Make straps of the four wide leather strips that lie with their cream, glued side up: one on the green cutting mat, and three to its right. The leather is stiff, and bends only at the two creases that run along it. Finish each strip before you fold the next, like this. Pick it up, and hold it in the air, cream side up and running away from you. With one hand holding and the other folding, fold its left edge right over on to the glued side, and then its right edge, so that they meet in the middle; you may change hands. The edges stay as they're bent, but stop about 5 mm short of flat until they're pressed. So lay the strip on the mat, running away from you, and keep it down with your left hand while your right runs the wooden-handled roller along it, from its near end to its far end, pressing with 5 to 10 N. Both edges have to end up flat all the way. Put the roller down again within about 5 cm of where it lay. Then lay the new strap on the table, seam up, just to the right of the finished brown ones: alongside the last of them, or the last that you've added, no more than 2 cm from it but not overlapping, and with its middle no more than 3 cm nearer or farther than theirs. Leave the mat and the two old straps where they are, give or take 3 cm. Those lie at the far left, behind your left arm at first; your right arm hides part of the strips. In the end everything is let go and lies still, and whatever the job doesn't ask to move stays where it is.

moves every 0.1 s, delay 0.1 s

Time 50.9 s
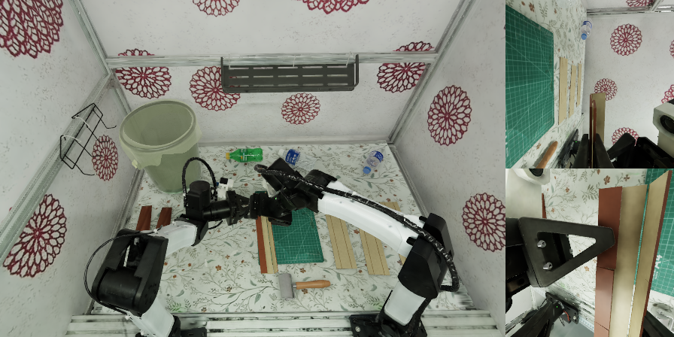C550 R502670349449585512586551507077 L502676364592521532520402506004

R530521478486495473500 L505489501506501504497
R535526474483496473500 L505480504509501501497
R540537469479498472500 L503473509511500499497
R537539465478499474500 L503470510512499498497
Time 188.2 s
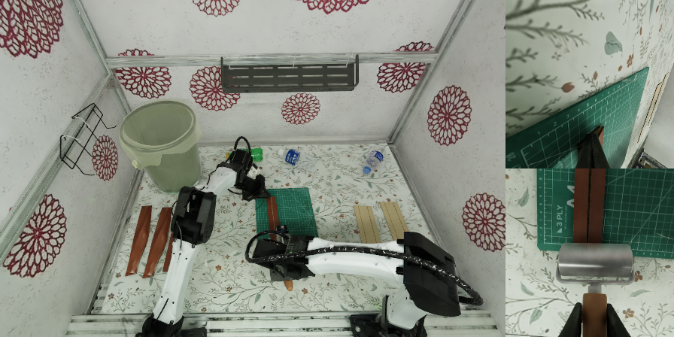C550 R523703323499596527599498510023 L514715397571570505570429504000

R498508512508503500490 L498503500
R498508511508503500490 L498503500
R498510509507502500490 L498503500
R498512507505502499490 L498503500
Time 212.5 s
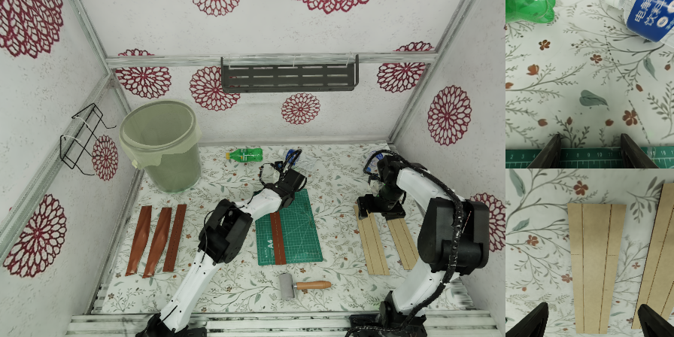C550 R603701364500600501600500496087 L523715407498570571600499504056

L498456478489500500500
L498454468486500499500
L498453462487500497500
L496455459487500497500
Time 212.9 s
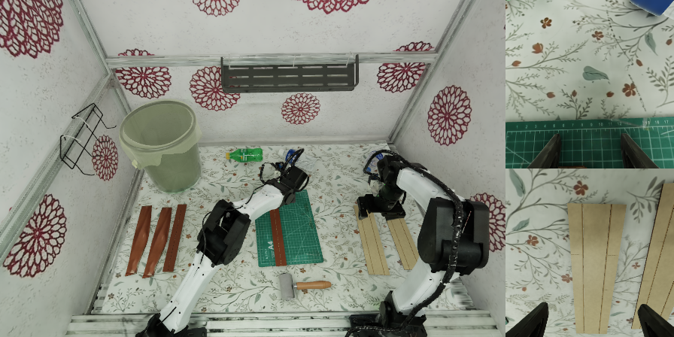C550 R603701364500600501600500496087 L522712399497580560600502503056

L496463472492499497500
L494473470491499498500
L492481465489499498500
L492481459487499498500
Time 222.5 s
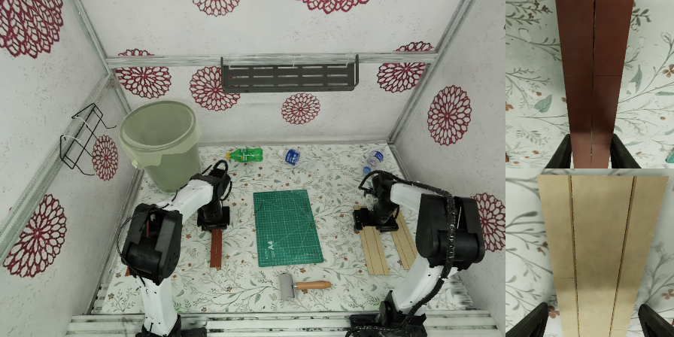C550 R603717362500600502600500495088 L463707356500600496600500507036

R500503496 L464494505507507499500
R500503496 L465495504506506500500
R500503496 L464497504506506500500
R500503496 L467498505507507500500
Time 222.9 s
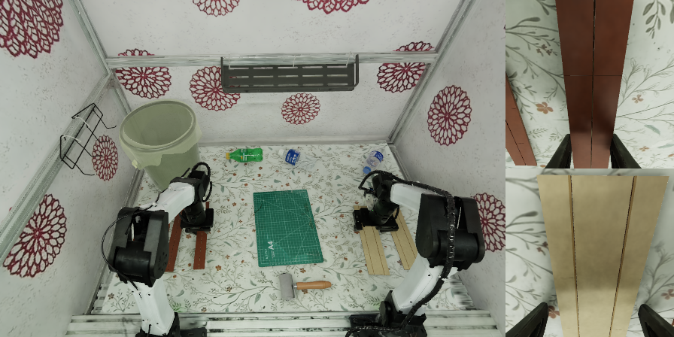C550 R603717362500600502600500495088 L450709355501600496600499506036

R500503496 L469499505507507500500
R500503496 L476497506507506501500
R500503496 L484499509507506501500
R500503496 L489501509507505501500
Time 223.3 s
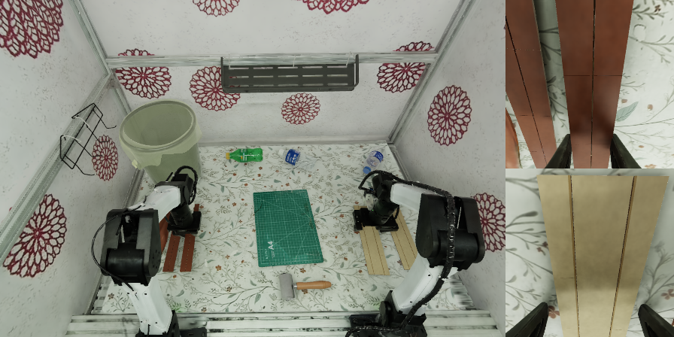C550 R603717362500600502600500495088 L442711354502600496600498504036

R500503496 L491503507506505501500
R500503496 L493502507505504501500
R500503496 L496502507505503501500
R500503496 L498504507505503501500
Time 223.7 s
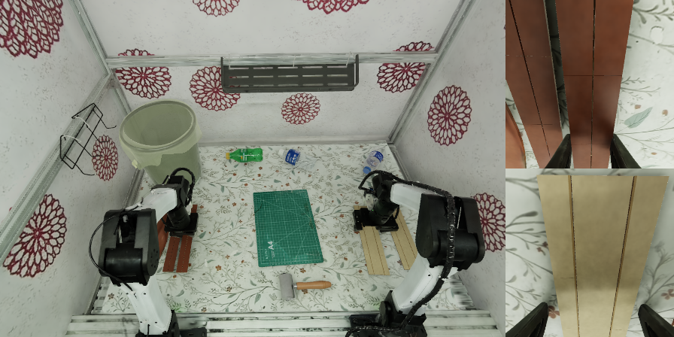C550 R603717362500600502600500495088 L439713355502600498600498502035

R500503496 L498505506504502501500
R500503496 L498506506503502501500
R500503496 L498507506503502501500
R500503496 L499506505502502501500
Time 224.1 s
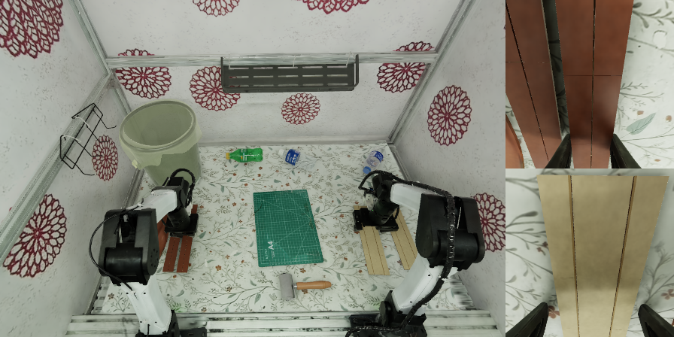C550 R603717362500600502600500495088 L439715355502600499600498501035

R500503496 L499504504502502501500
R500503496 L499501505503502501500
R500503496 L499500504503502501500
R500503496 L499500504502502501500
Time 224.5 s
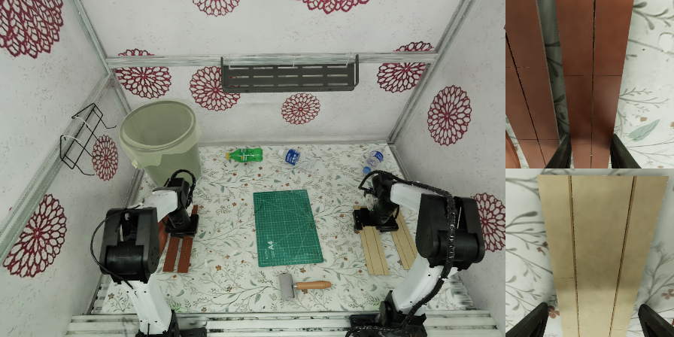C550 R603717362500600502600500495088 L439716356502600500600498501036

R500503496 L499499503
R500503496 L499499503
R500503496 L499499503
R500503496 L499499502
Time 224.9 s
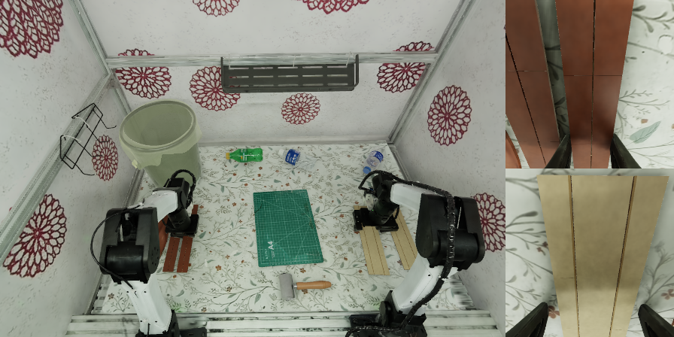C550 R603717362500600502600500495088 L439716356501600501600499500036

R500503496
R500503496
R500503496
R500503496
R500503496499501500474 L500499500501499500514
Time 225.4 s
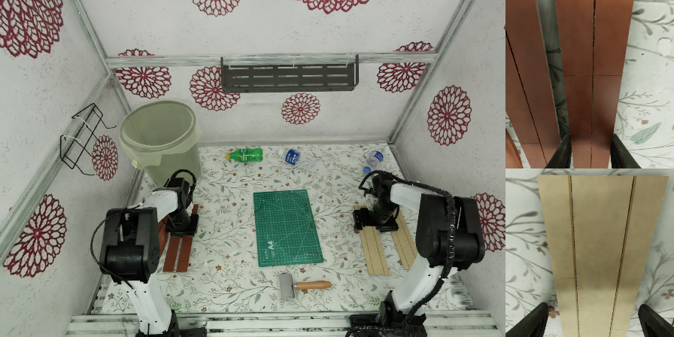C550 R603717362500600502600500495088 L439716357501600501600499499036

R500504496499501500474 L500499500500499500507
R500504496499501500485 L500489500
R500504496499500500495 L500479499
R500504495498500500495 L501468499
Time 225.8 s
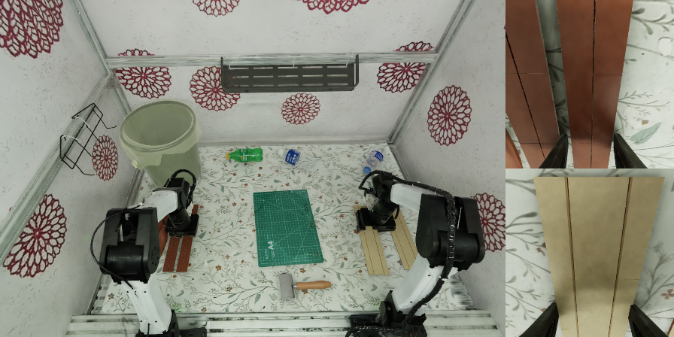C550 R603717362500600503600500495067 L439716356501600500600499499043

R500504495498500500495 L501458501
R500496495498500500505 L503453499503499498500
R500489495 L504452495502499495500
R494472495 L508454492502498488500
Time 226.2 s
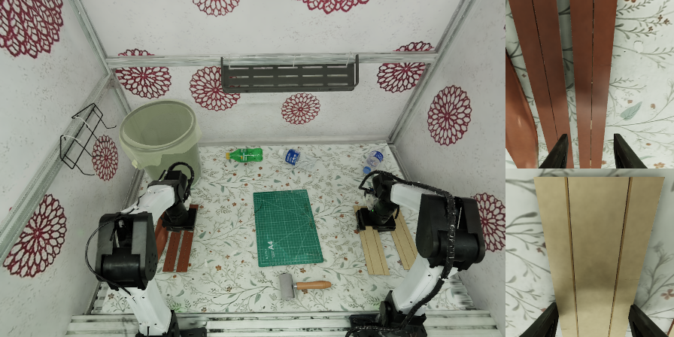C550 R603717362500600503600500495067 L439706357501600503600499499043

R488456493 L511454493502497482500
R476449494500500501500 L514460493503497480500
R467449498503499502500 L518464494503498480500
R460455496502498503500 L520467495503499480500
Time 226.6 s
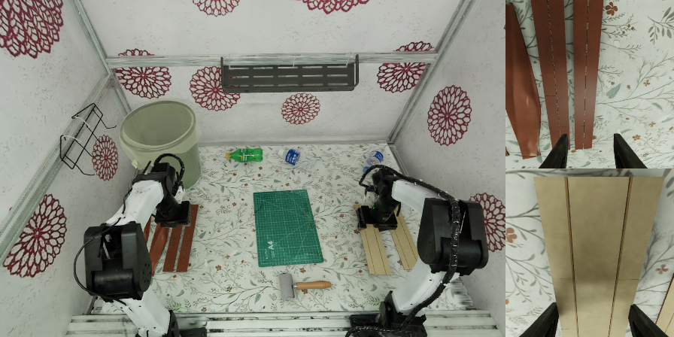C550 R600709360500600500600500495067 L439695356513599506599486503043

R470467495 L517474498503500484500
R468470495501500504500 L518474499503500485500
R464469496502500505500 L520473499504499484500
R456466497503499506500 L521469500505499483500
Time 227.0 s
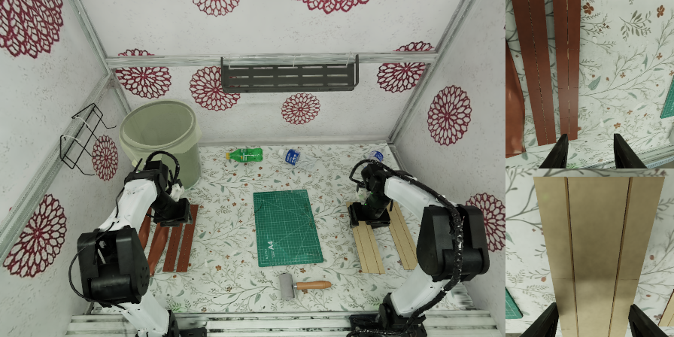C550 R591703358498600498600502497067 L443689355527596506596473505043

R464469499504500506500 L517472501505499486500
R465470498504500506500 L519473502505498485500
R462471496503500506500 L522473502505498484500
R454468496503499507500 L524471503505497482500
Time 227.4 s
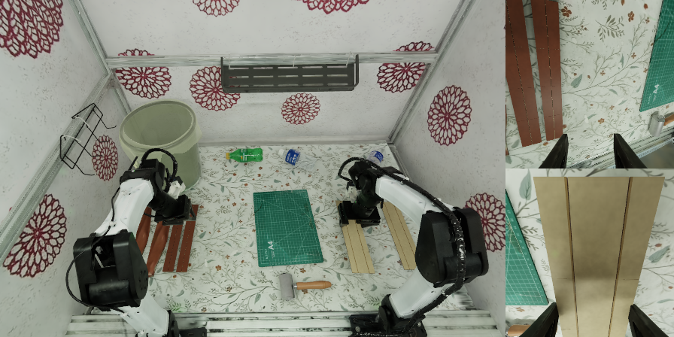C550 R580698356495600498600505498067 L447685354538592509592462505043

R462471499504499507500 L520474503505498485500
R463471498503500507500 L521475503505497484500
R461472496503500507500 L523475504505497483500
R453470495503499507500 L526473504505496482500
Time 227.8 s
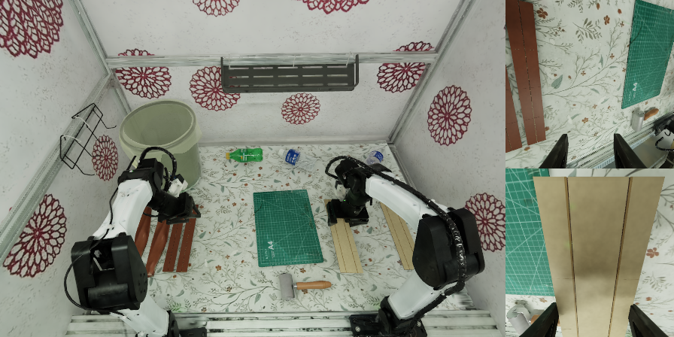C550 R569694355491600498600509500067 L452680355549586512587450505043

R462474496503499507500 L522477504505497485500
R463475496502500507500 L524480504505497484500
R461476495502500507500 L526482503505497483500
R453474494502499507500 L530481504505498481500
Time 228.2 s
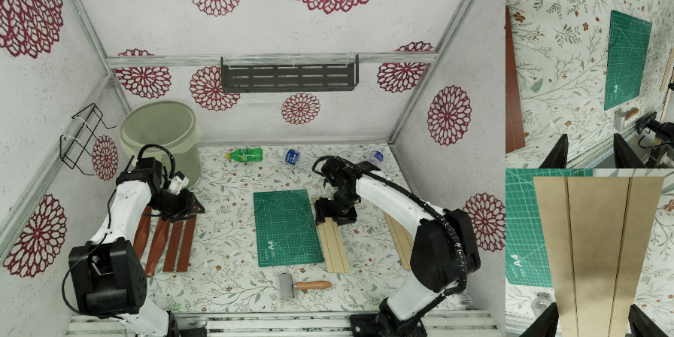C550 R558690354486599499599514503067 L456676356558580517580440507043

R461479495501499507500 L526482504505499484500
R462481495500500506500 L527481506505499484500
R461482495500500506500 L528482506505498483500
R453479494501499507500 L532481506506498481500
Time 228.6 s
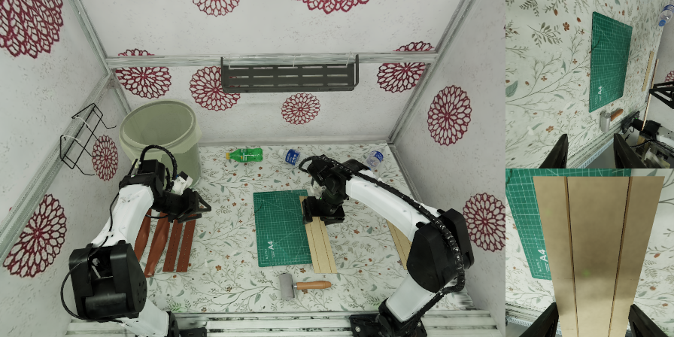C550 R547686353482598499598518504067 L462675356567572519572431508043

R461481494501498507500 L526482505506499484500
R462481494500499506500 L526481507506499484500
R460481495500500506500 L528482508506498483500
R452479495501499506500 L532483508506498481500
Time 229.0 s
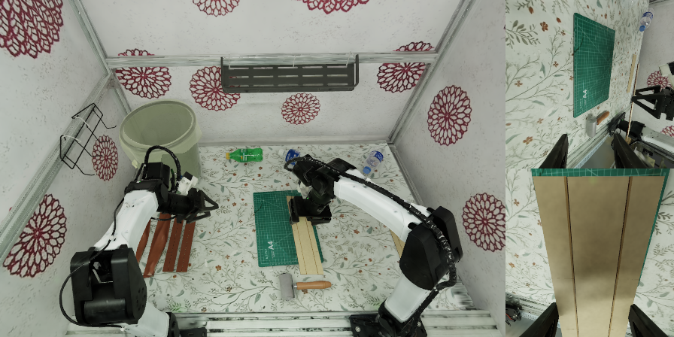C550 R536683351479598499598521506067 L468673357575563523563423508043

R461481493501499506500 L526483506506499484500
R461481493501500505500 L525481510507499483500
R460481493500501504500 L526481511508499482500
R453479494500501503500 L530482510508499481500
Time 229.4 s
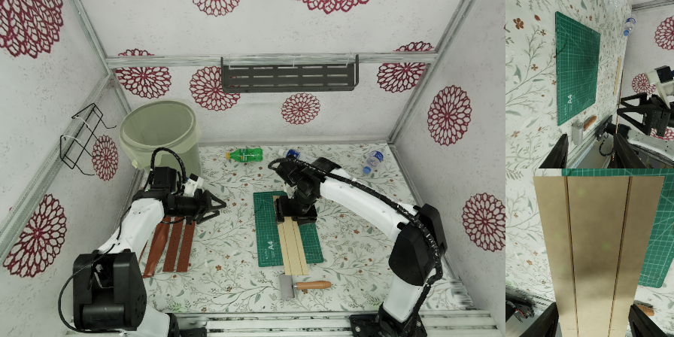C550 R524680350476597498597524507067 L475674358581553526552415509043

R462482493 L525481508508500484500
R466483492 L528480513510500481500
R468483492 L533481516511499477500
R474484494 L540485513510500480500
